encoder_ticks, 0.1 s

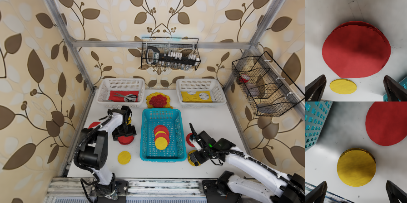R joints 37 60 37 -55 2 9, 151 -194 74, 18 10 -98, 48 -88 0, 93. L joints -12 99 65 -60 1 -30, 275 242 54, -6 -1 -100, 29 -96 -1, 92. Camera -99 76 900, 62 -1 -79, -1 -100 0
2472,2733,2468,1428,2076,2149,93,1914,3170,2784,1362,2056,1711,92

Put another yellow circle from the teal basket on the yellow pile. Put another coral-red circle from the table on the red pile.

2453,2732,2578,1324,2075,2120,93,1928,3143,2806,1325,2055,1725,93
